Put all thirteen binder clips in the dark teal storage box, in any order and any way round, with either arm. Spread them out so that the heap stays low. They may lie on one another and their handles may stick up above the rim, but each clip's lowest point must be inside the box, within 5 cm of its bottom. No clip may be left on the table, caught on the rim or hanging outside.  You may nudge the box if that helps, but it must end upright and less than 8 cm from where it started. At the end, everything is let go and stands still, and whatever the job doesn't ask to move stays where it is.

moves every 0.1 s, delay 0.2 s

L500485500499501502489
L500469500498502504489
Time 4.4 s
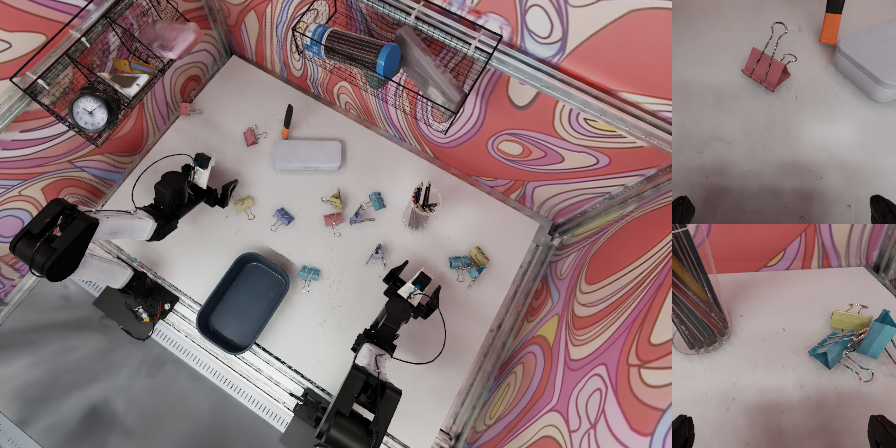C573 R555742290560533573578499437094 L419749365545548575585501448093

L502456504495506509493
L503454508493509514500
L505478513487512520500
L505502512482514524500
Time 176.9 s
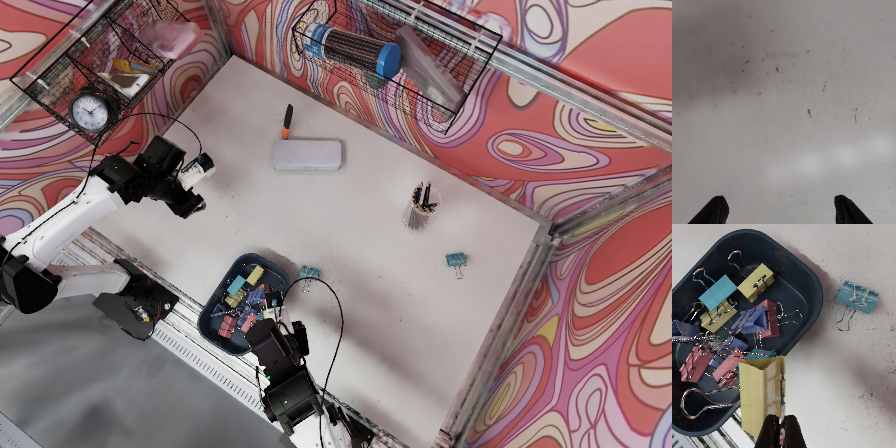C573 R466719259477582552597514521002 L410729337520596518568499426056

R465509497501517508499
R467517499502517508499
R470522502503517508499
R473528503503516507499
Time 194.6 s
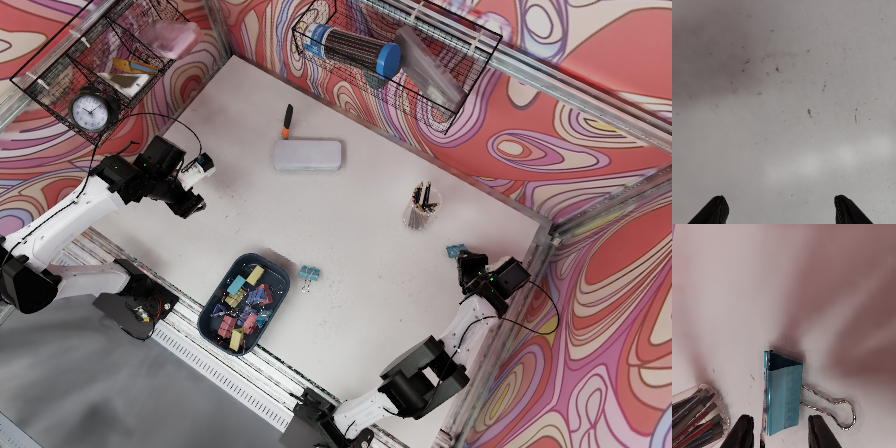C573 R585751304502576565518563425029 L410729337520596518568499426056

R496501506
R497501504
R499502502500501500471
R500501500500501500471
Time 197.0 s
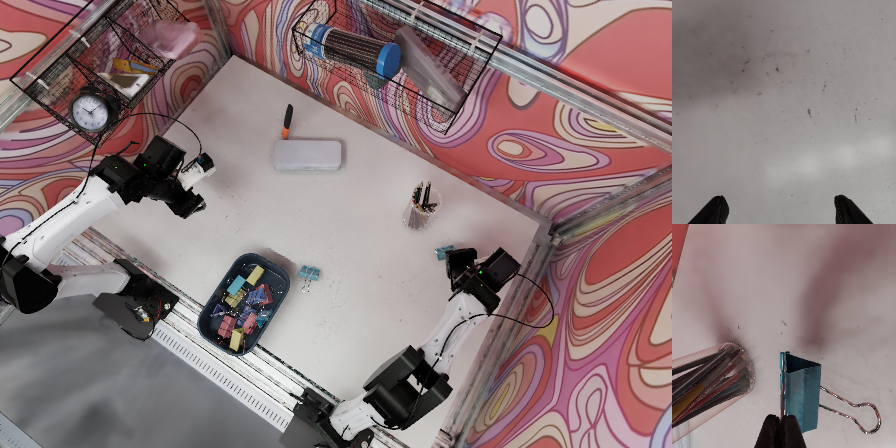C573 R574741303500579561519560422002 L410729337520596518568499426056

R498483499502498497500
R498483499502498497500
R498485499502498497500
R499489500502499498500
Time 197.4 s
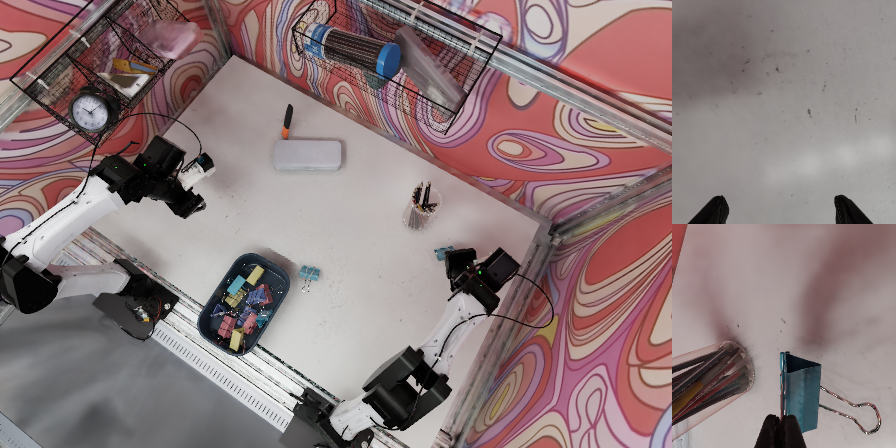C573 R573740303500579561519560422002 L410729337520596518568499426056

R499496500
hold
R499503500
R500502501
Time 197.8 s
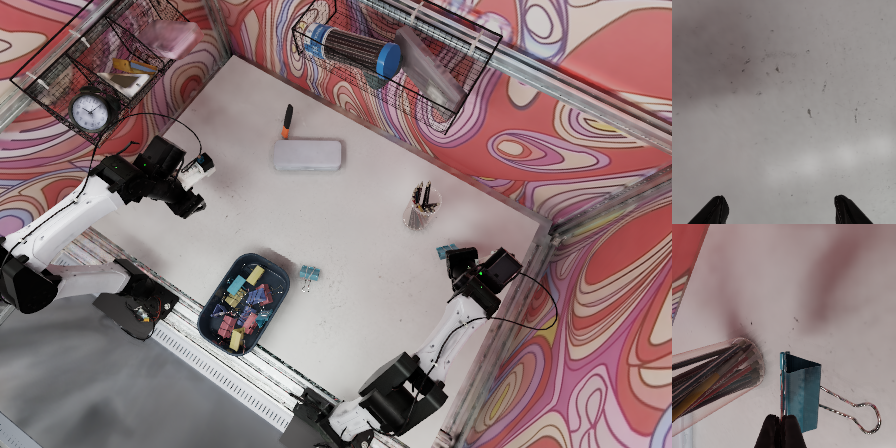C573 R573736303501578562522561423002 L410729337520596518568499426056

R500502501
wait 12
R488486497498499500500
R476470494497498499500
R463467491495497499500
R457464487495496497500
R458471484494497496500
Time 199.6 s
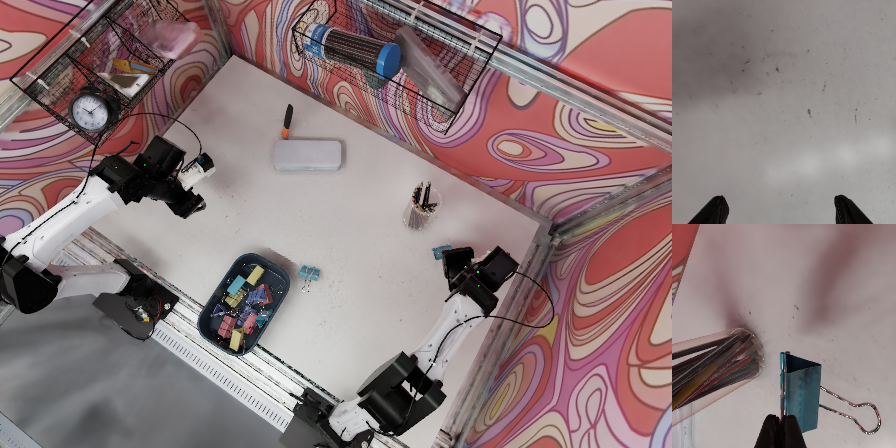C573 R569735303498579561522560423002 L410729337520596518568499426056

R459484480492498497500
R459493479491499498500
R460495479491499498499
R460492480491499497500
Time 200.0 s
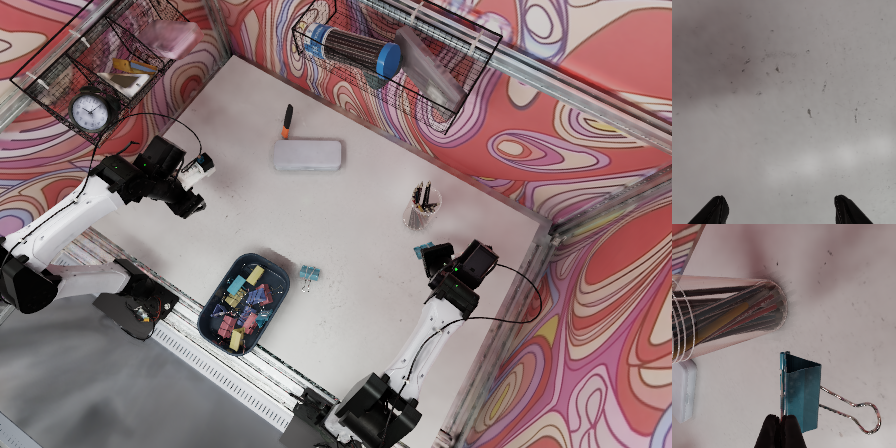C573 R555726301497581558530557423002 L410729337520596518568499426056

R461489481492499497500
R462490480492500497500
R462492479492500497500
R462493478491500497500
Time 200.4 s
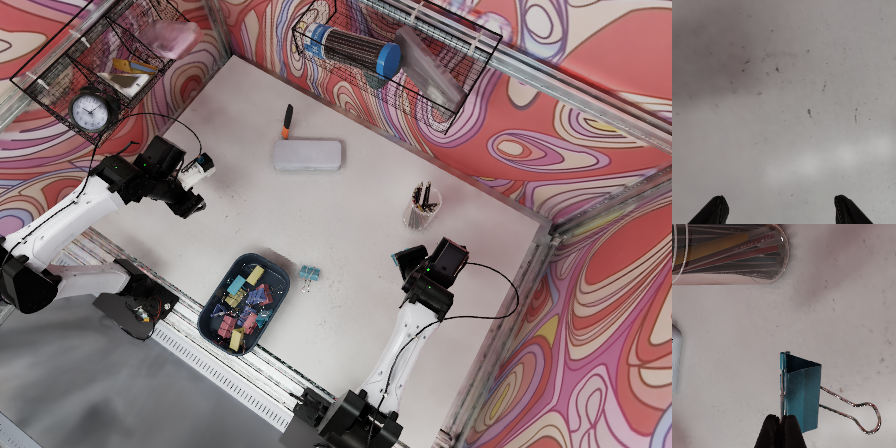C573 R540724298495585553535551422002 L410729337520596518568499426056

R463494479491500497500
R463494478491500496500
R463495477491500496500
R464495477492501496500
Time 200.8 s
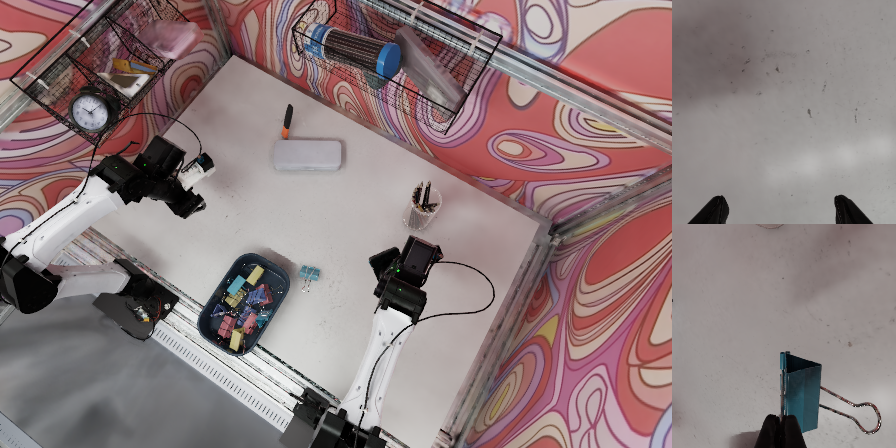C573 R524722294493588547542545421002 L410729337520596518568499426056

R465495477492501496500
R465496477491501496500
R467496478491501496499
R467497477491502496499
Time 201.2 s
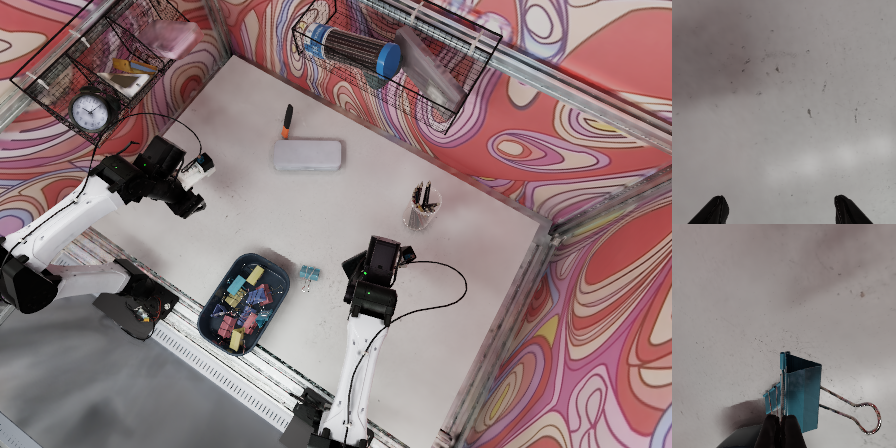C573 R512721291492591542547540421002 L410729337520596518568499426056

R467495477492502495500
R468494478493502495500
R469493478493502495500
R470493479493502495500
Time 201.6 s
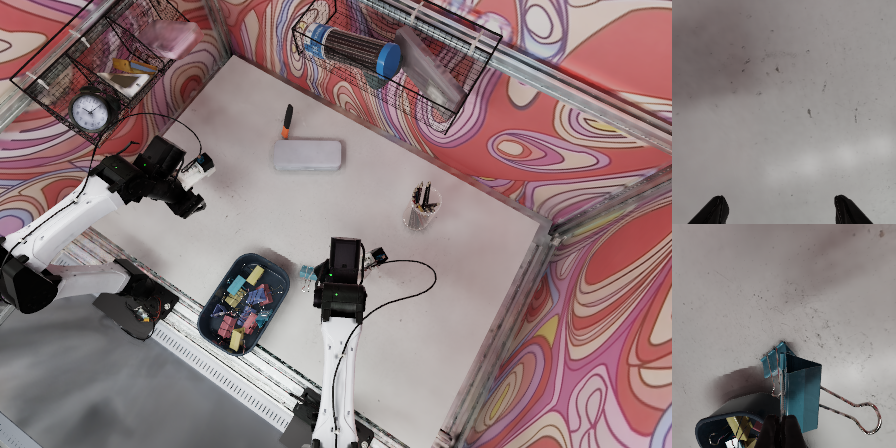C573 R497721286491594534552534421002 L410729337520596518568499426056

R471491481494502495500
R471490483494502494499
R471491484494503494500
R471494484493503494500
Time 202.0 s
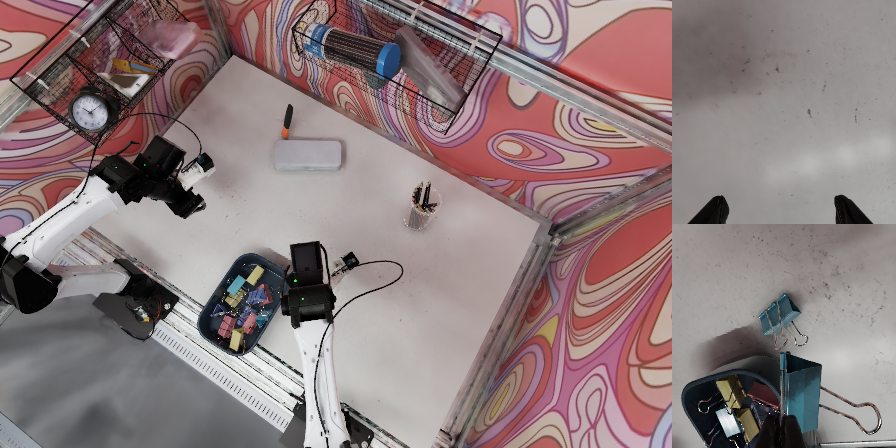C573 R483721281491596527557527422002 L410729337520596518568499426056

R471496484493502494499
R472496484493502493500
R472496485494502493500
R472496485494502493500
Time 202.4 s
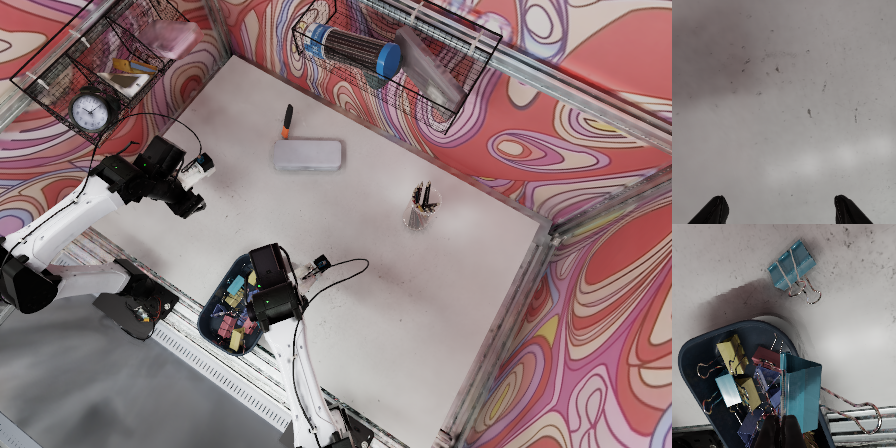C573 R469719277492597521561522424002 L410729337520596518568499426056

R472497485494502493500
R473496486494502493500
R472497485494502493499
R472497485494501493499
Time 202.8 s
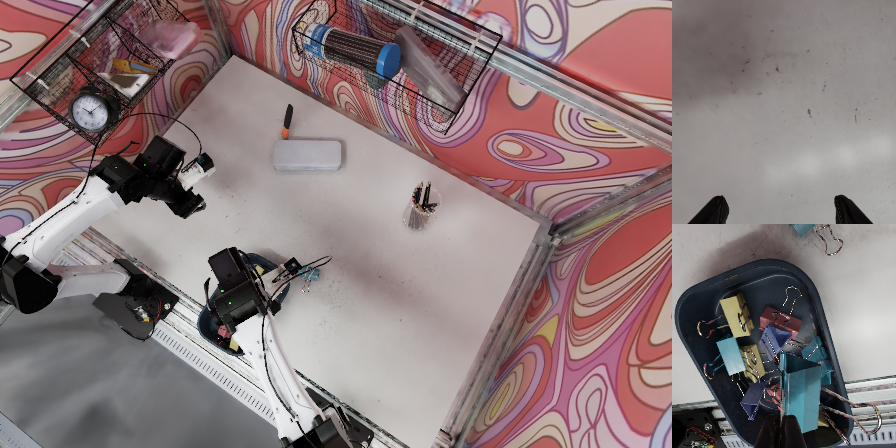C573 R453719273492599515565516426002 L410729337520596518568499426056

R473497485494501493499
R473500485493501493499
R473502484493500493500
R473504483493500493499
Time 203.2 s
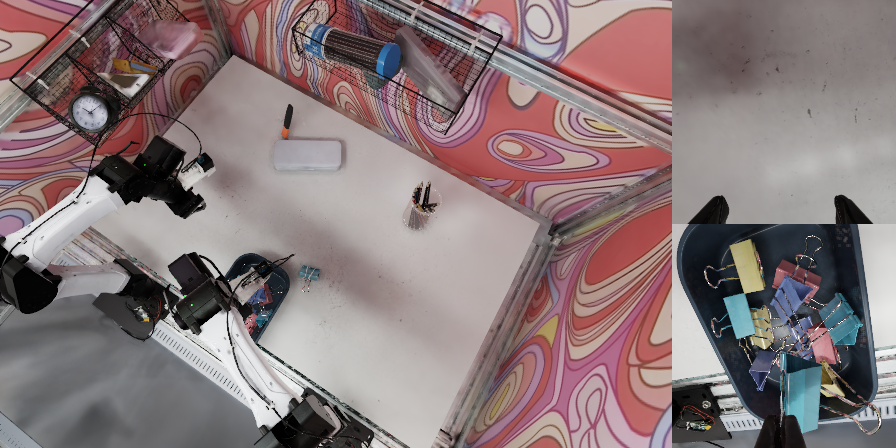C573 R441719270494599511568512428002 L410729337520596518568499426056

R479514484493500493500
R486523486493500493499
R492528489494501494500
R498528494496501495500
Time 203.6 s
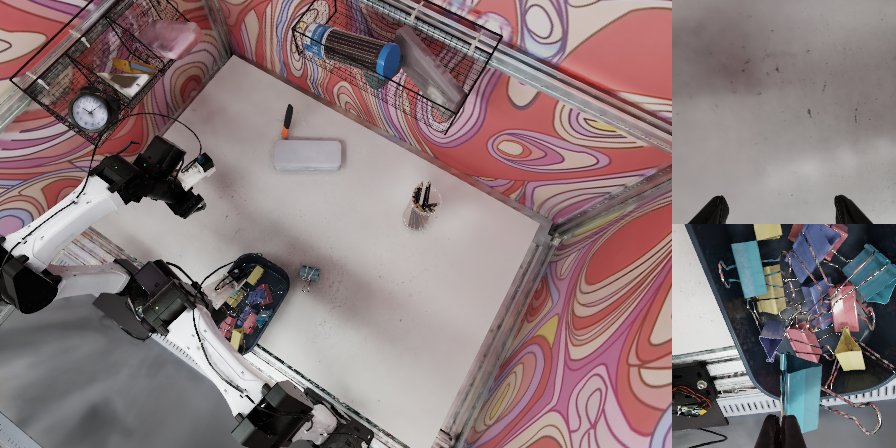C573 R429723266496600505572506430002 L410729337520596518568499426056

R503527496497502495499
R506523498499502496500
R506520499500502496500
R506516499500502496500
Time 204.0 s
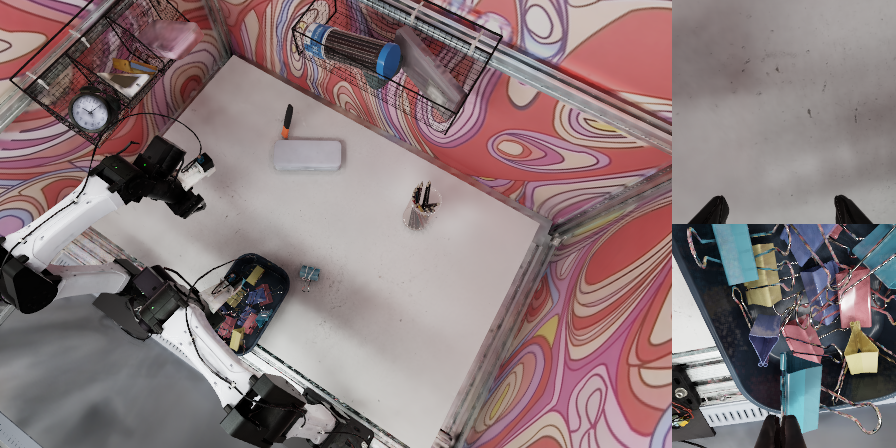C573 R426731264498600500572502431002 L410729337520596518568499426056

R506512500500502497500
R506511499500502496500
R508512498499502496500
R508511498499502496499
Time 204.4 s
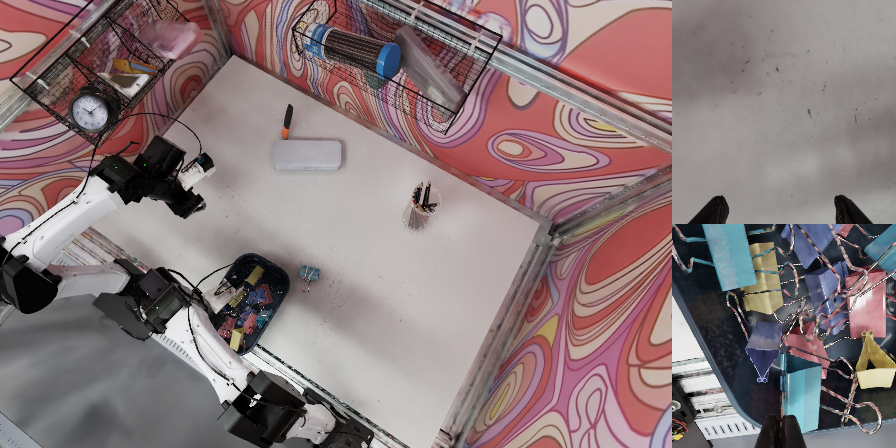C573 R426736264498600501572502431002 L410729337520596518568499426056

R508511498499501495499
R508507498499501495499
R508506498499501495500
R508506498499501495500
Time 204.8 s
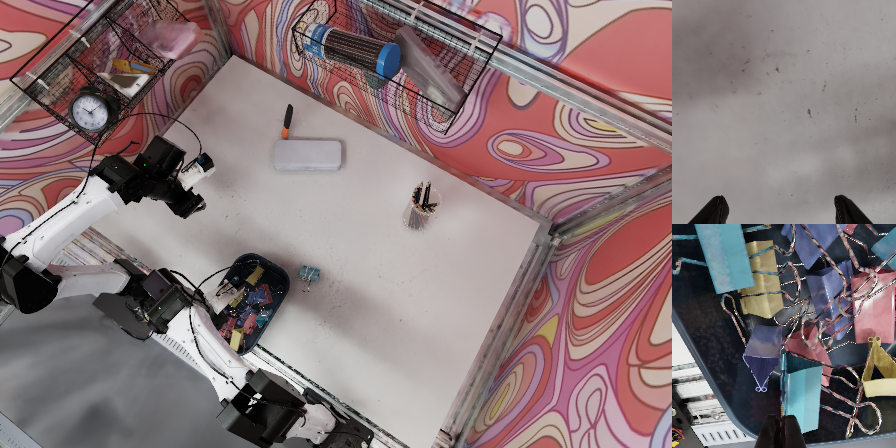C573 R426738264497600501572502431002 L410729337520596518568499426056

R508506498499501495500
R508506498499501495500
R509506498499501495500
R508506498499501495514
R508505499500501496512
R506501500500501497509
R504497500
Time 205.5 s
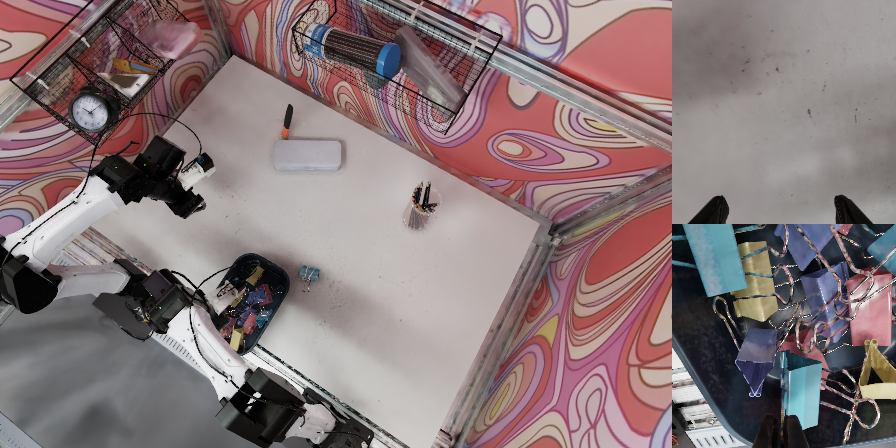C573 R427740263499600499572500430008 L410729337520596518568499426056

R503496501
R502496500
R501496500
R500496500
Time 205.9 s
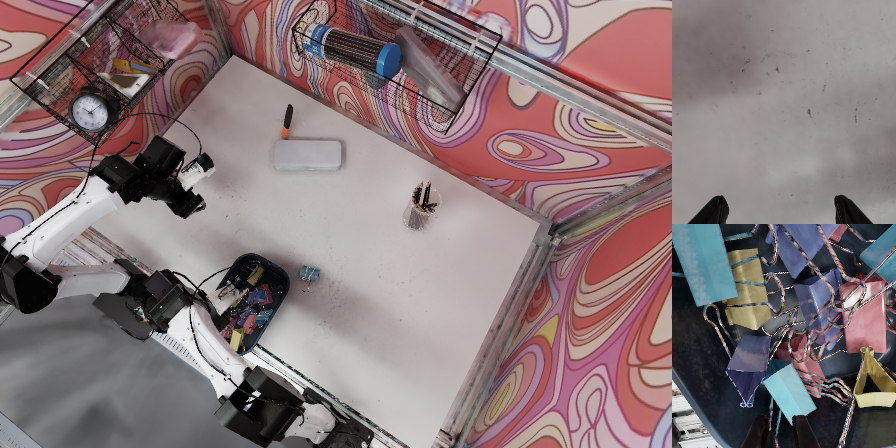C573 R428741263502600500571499430012 L410729337520596518568499426056

R500496501
R499496501
R498496501
R498496502
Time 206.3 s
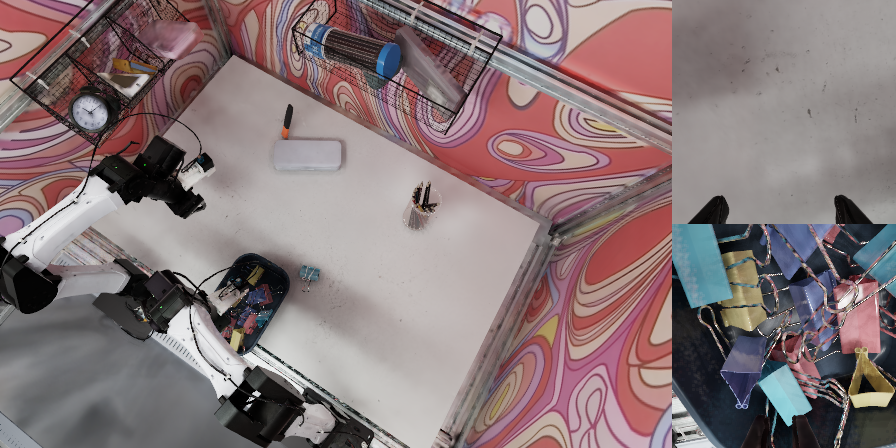C573 R428741263502600499571498430012 L410729337520596518568499426056

R498496502
R498497501
hold
hold
hold
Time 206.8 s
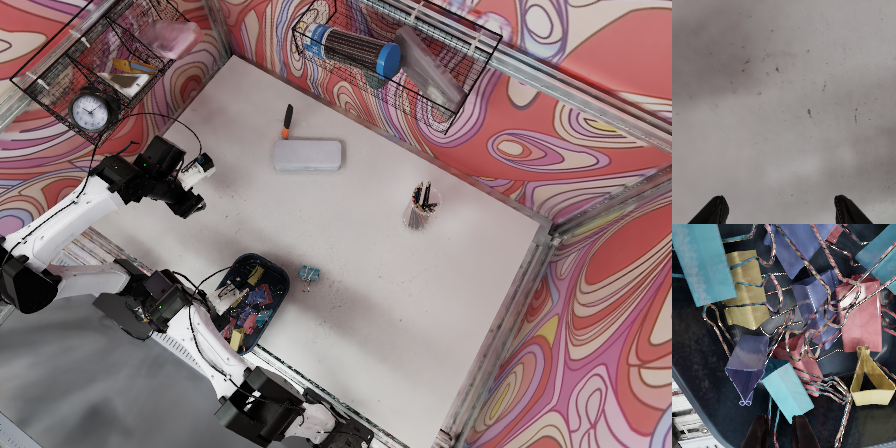C573 R428740263502600499571498430012 L410729337520596518568499426056

R505486502503502502518
R509474503505505503518
R522474506509509505510
R534481509512512506500
R544495512513515507500
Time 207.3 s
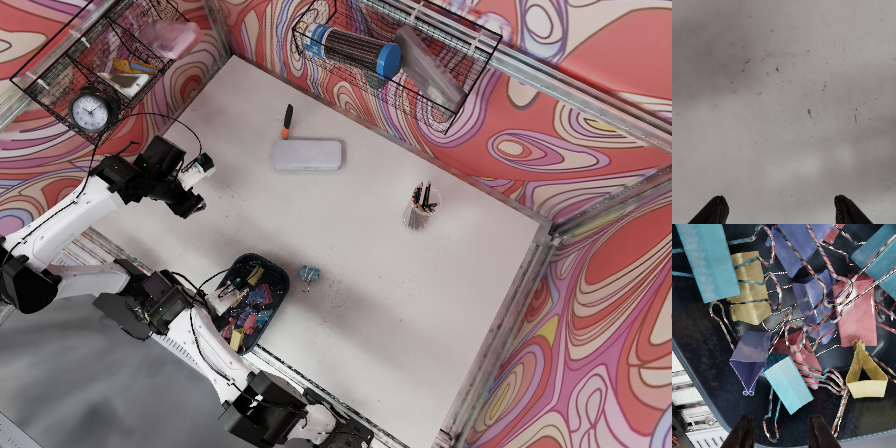C573 R429734263498600504569504428029 L410729337520596518568499426056

R543504516514516507500
R538508519515516508500
R534508521516515509500
R534507522517515509500
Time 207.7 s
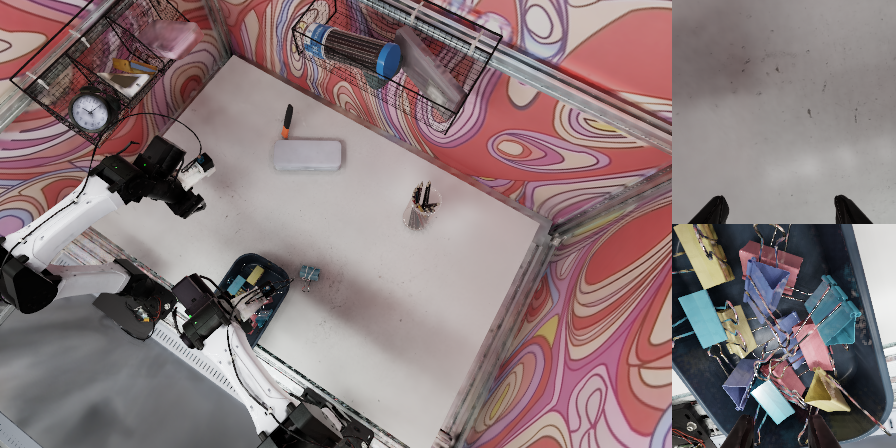C573 R443732264494599514558515420029 L410729337520596518568499426056

R534505523518515510500
R534505523518515510500
R535505523518515510500
R535506524518514509500
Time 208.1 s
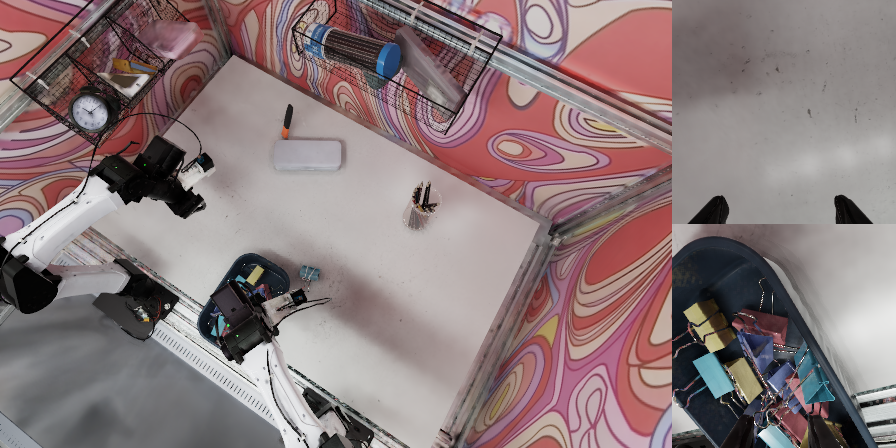C573 R456733267489595529542531415029 L410729337520596518568499426056

R535506524518514509500
R521503520514509506500
R518502519513507506500
R516502518513506506500
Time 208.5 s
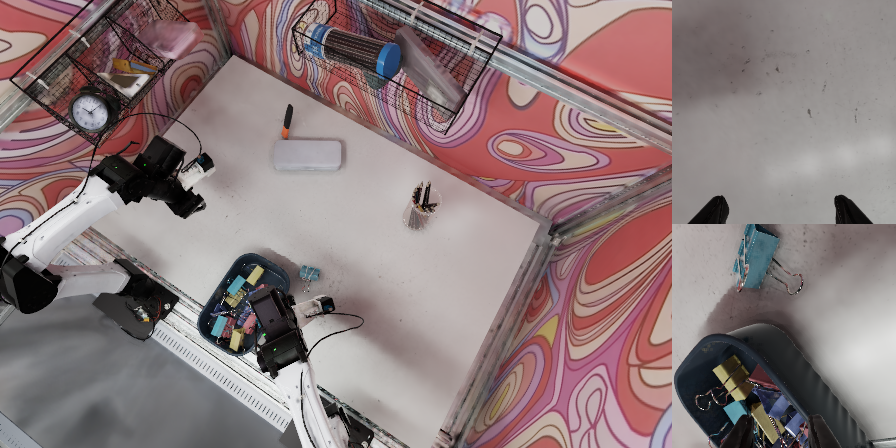C573 R471736271489588546522547415029 L410729337520596518568499426056

R520505515512507506500
R512503512510504505500
R507501512509502505500
R506501512508501504500
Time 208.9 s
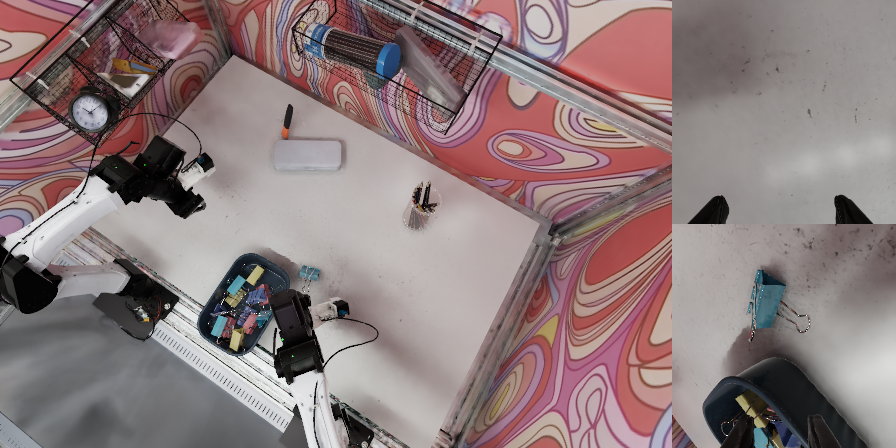C573 R477737274490584554513555417029 L410729337520596518568499426056

R508502510507501504500
R507502509507501503500
R505502508507500503500
R505503508507500503500
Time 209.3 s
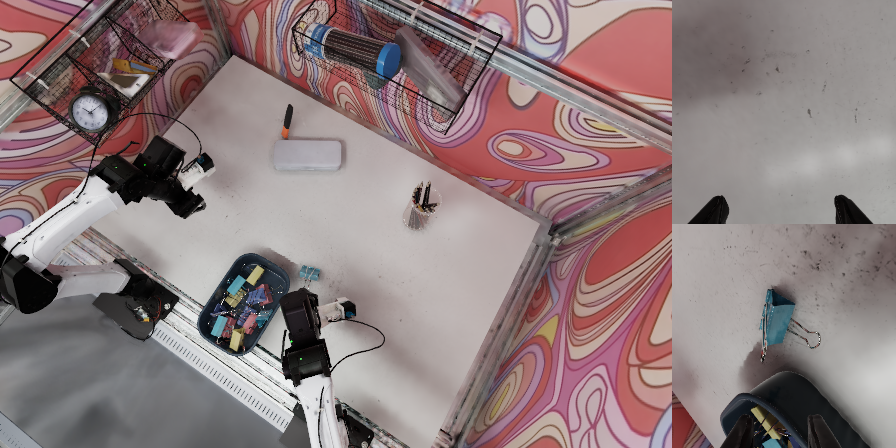C573 R480737276490580559506560420029 L410729337520596518568499426056

R505503508506500503500
R504502508506499502500
R501501507505498501500
R499501505505497501500
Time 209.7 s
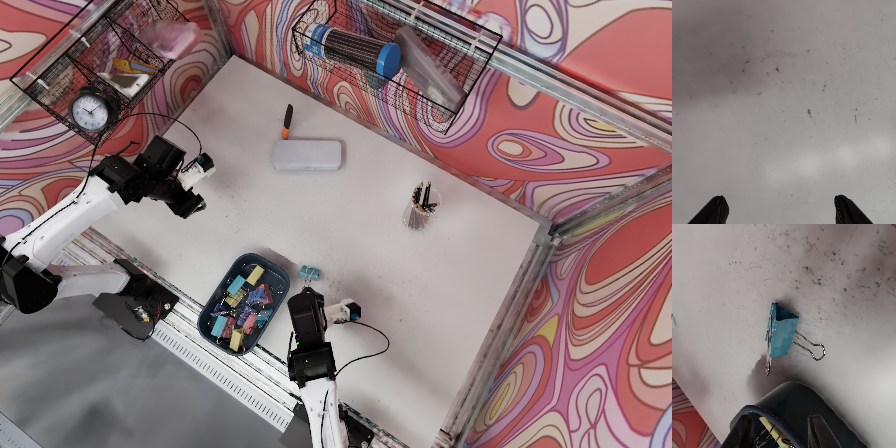C573 R483737277490578562502562422029 L410729337520596518568499426056

R498501505504497501500
R498502504503497501500
R498502504503497500500
R498502504503497500500
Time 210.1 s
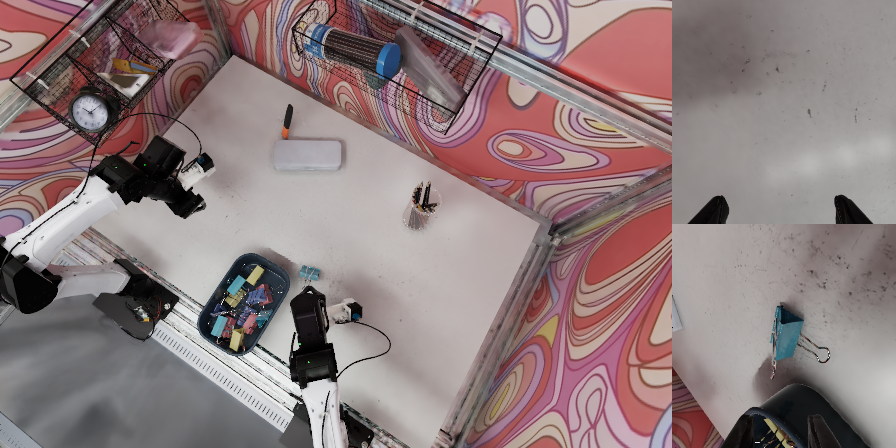C573 R483737277490576564501564423029 L410729337520596518568499426056

R498502503502498500500
R499501503
R499500502
hold
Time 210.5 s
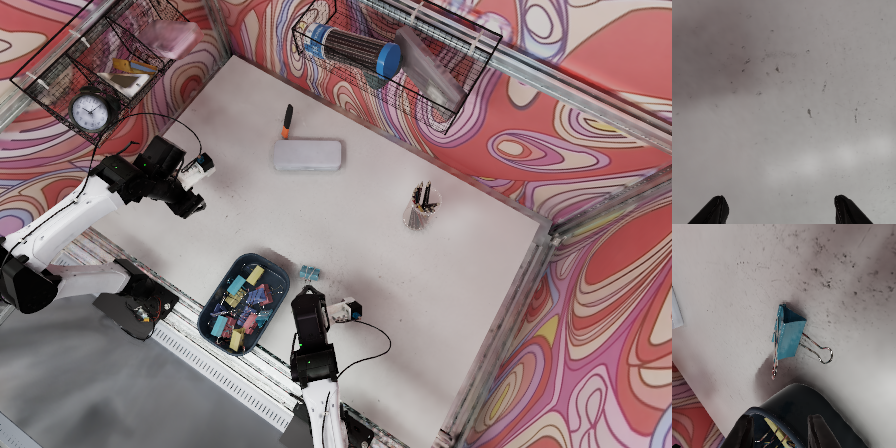C573 R483737278489575565502566424029 L410729337520596518568499426056

R500503500
R500503499
R500503499
hold
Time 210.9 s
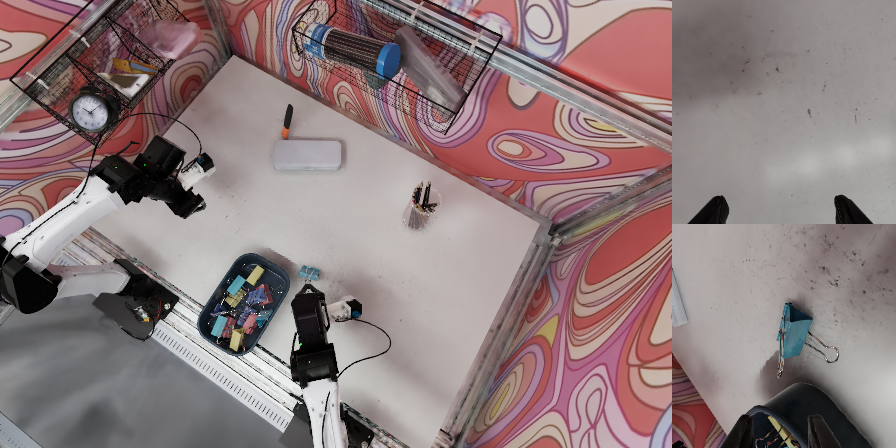C573 R483737279488575566502566425029 L410729337520596518568499426056

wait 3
R498508508499498500500
R495515517498496499500
R493522523498495499500
R492519527501494499500
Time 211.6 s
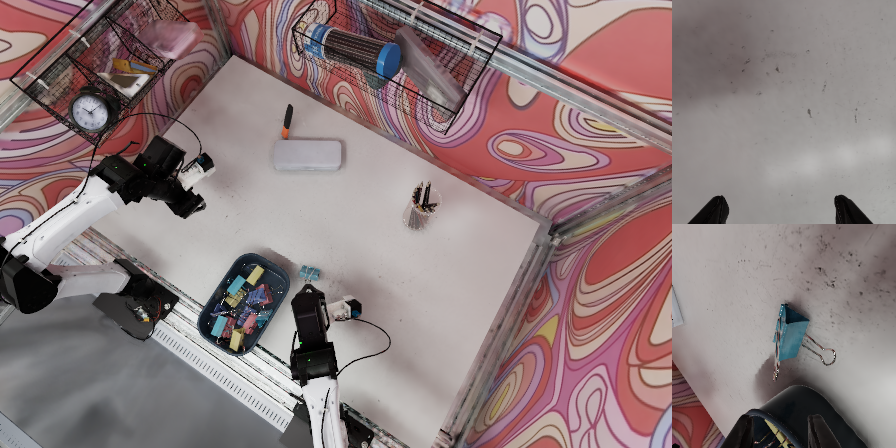C573 R482740279488576564503565424029 L410729337520596518568499426056

R492514531504495500500
R492512534506496501500
R494502528506497501500
R495492522507498501500
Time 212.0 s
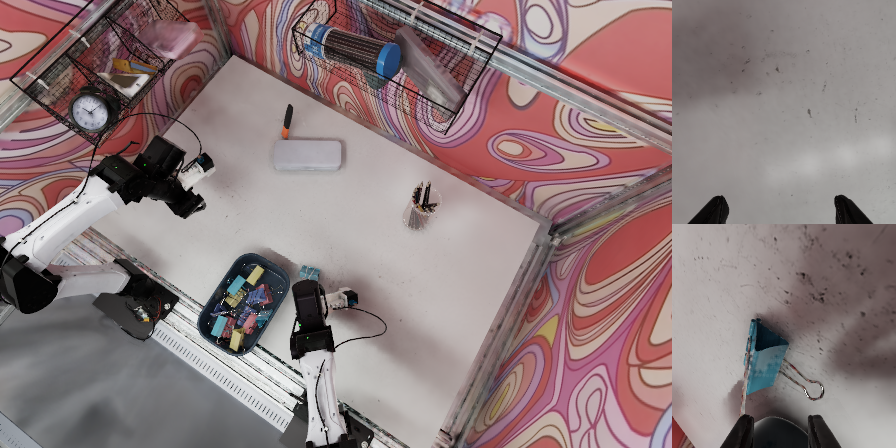C573 R481751284487581558508559419029 L410729337520596518568499426056

R497483518508499501500
R497483515507499501500
R498486512505499501500
R498487511504499501500
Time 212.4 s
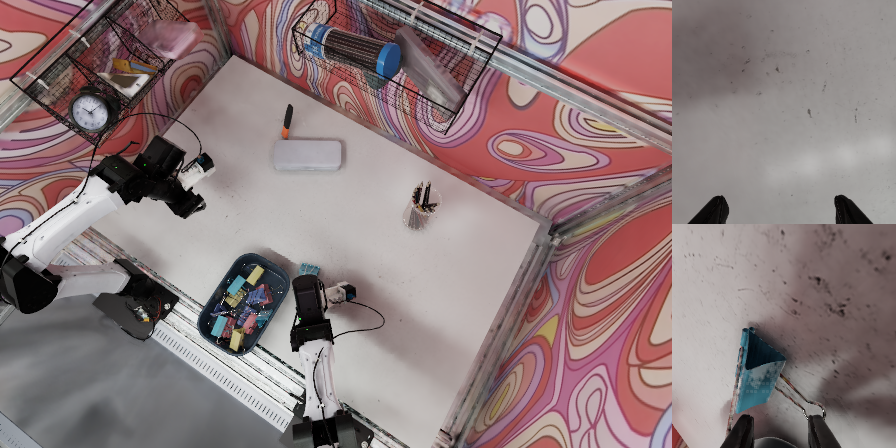C573 R480754287486580559509560420029 L410729337520596518568499426056

R499489509504499501500
R499494505
R500498501501500500471
R500499500500500500471
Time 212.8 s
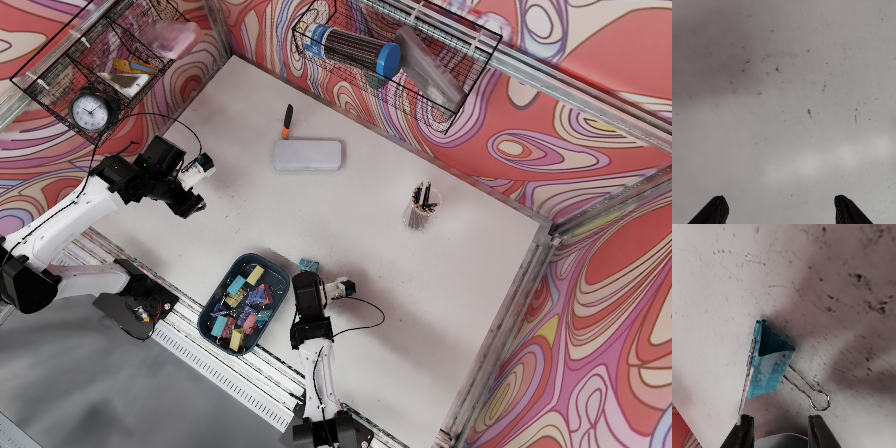C573 R479751290485578561509563423029 L410729337520596518568499426056

R500499500500500500489
hold
hold
hold
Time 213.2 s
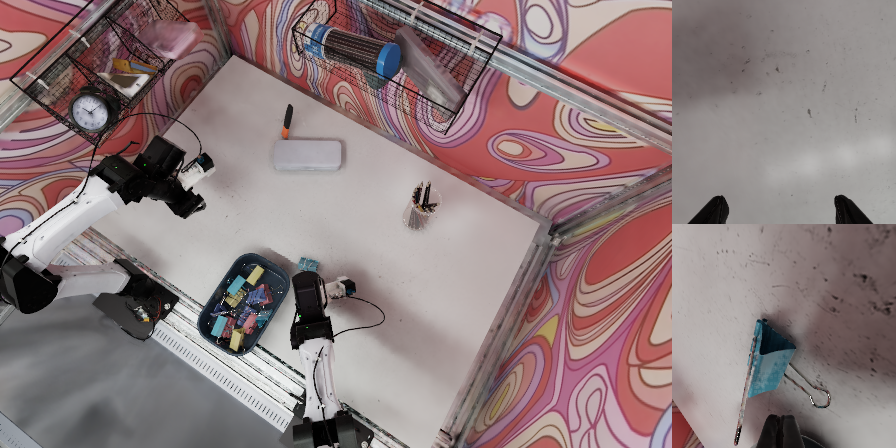C573 R479751290485577562509563423000 L410729337520596518568499426056

R500485500
R500470500
R500458499499496497500
R500457496497492493500
R501480490494493493500
R502501486492495494500
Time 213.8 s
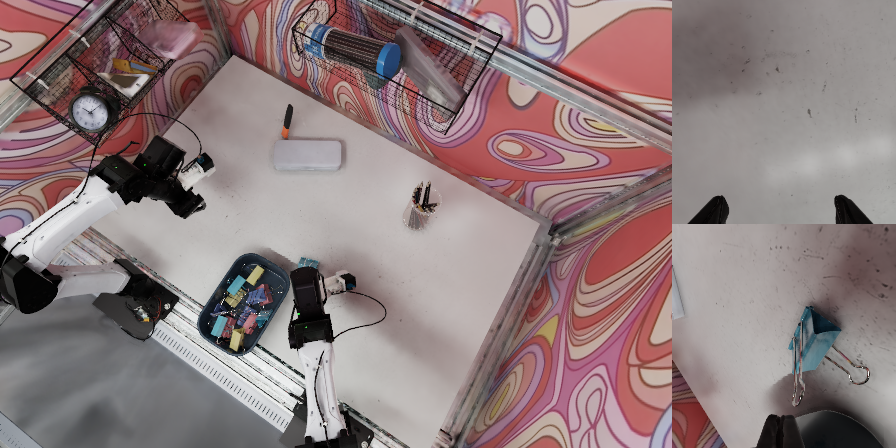C573 R479739293484574565511567427000 L410729337520596518568499426056

R502516484491497496500
R501515488493499497500
R500511492495499498500
R500509493496500499500
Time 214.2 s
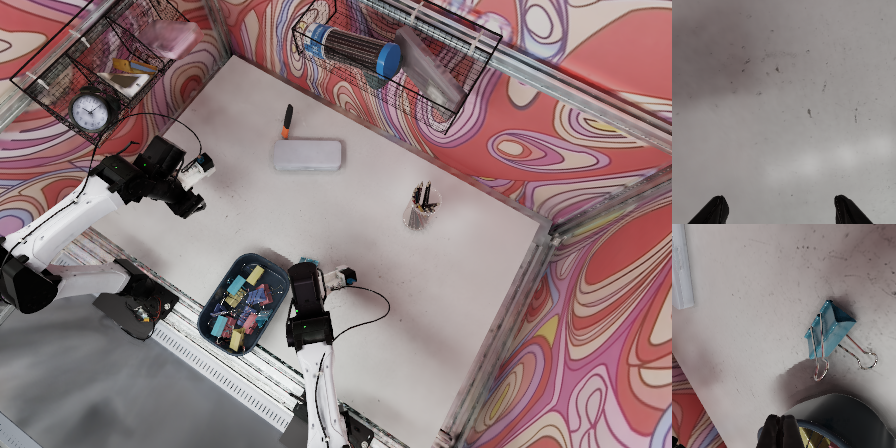C573 R479733292484576563517565426000 L410729337520596518568499426056

R501508495497500499500
R501507496
R501506497
R500506498
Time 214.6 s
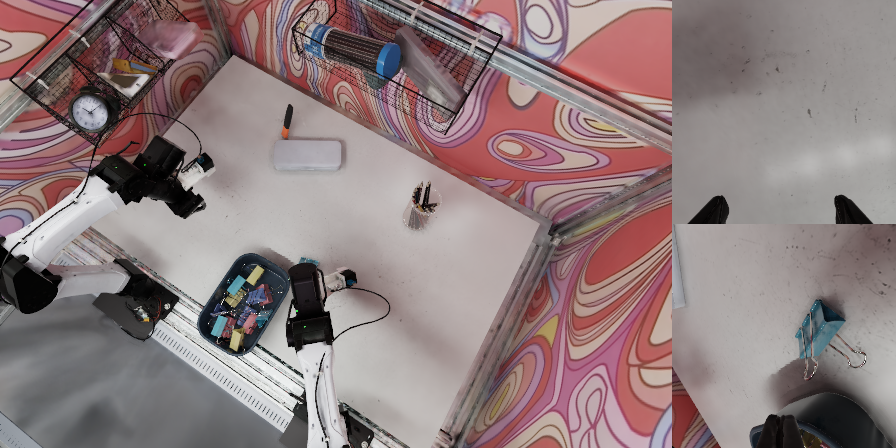C573 R479734291485578561518563424000 L410729337520596518568499426056

R500505498
R501503499
hold
hold
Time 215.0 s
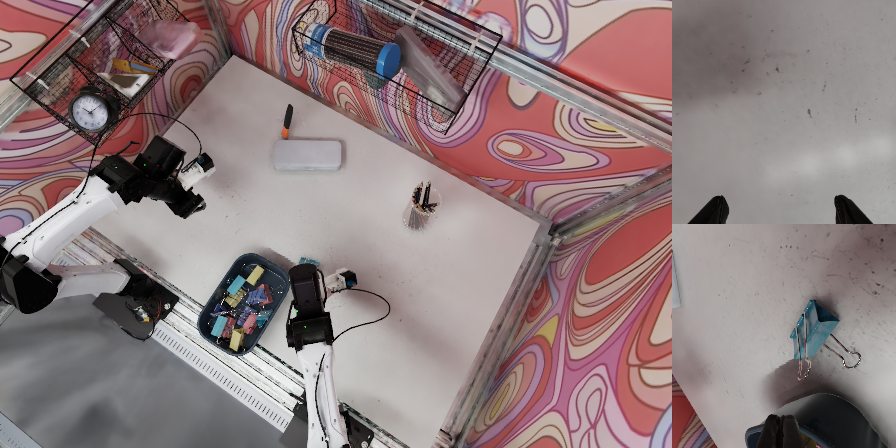C573 R480735290485578560518562424000 L410729337520596518568499426056

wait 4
R500494501497494497540
R499488501494487495540
R498482501492481493540
R498475502491478493540
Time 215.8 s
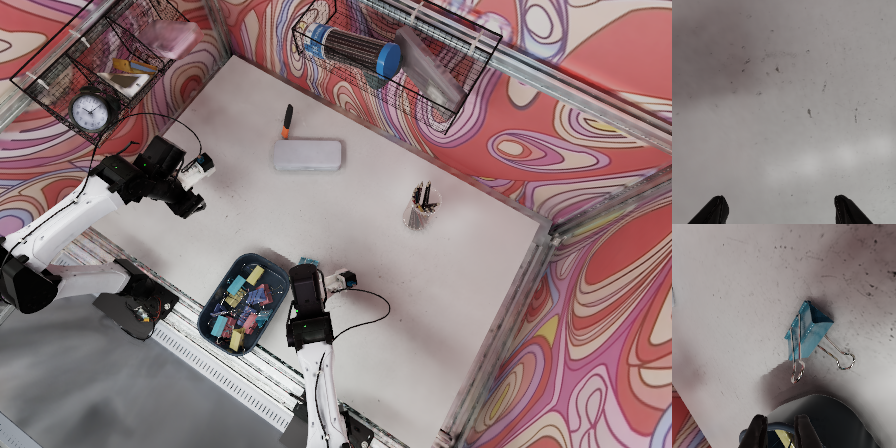C573 R480736290485580558521560423026 L410729337520596518568499426056

R497478498490476492534
R497482495488476492515
R497491495486475492500
R498498497486475493500
